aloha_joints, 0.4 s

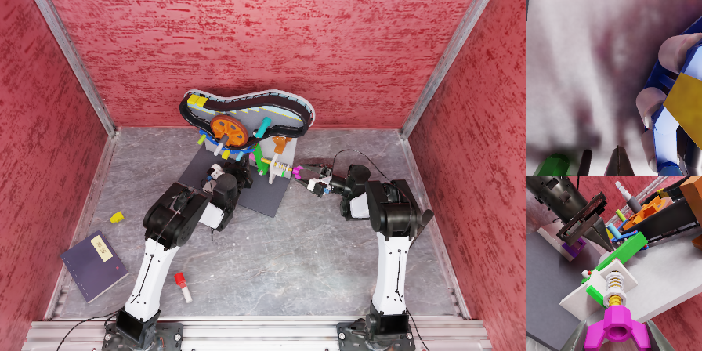R joints 3 133 61 74 -65 -49, 470 -132 110, 38 93 0, 58 -23 78, 45. L joints -28 136 66 69 -12 -111, 532 51 103, 95 -30 0, 10 33 94, 0. Camera -132 21 962, 57 -3 -82, -1 -100 3
[-0.495, 2.365, 1.157, 1.204, -0.217, -1.934, 0.00, 0.046, 2.317, 1.059, 1.293, -1.133, -0.858, 0.49]

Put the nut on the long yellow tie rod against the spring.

[-0.495, 2.365, 1.157, 1.204, -0.217, -1.934, 0.00, 0.056, 2.321, 1.063, 1.275, -1.124, -0.857, 0.01]
